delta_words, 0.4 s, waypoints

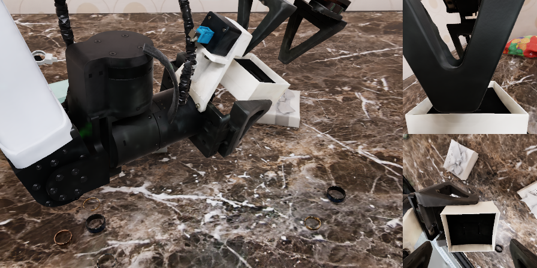R 76 232 429, -48 86 -15, 65 47 60, 95. L 49 286 420, 76 12 64, 61 22 -76, 68. Camera 397, 0 65 76, 100 1 0

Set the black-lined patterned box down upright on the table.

R left 11 down 22 near 4 tipaway 0 close 10 L tipaway 0 close 4
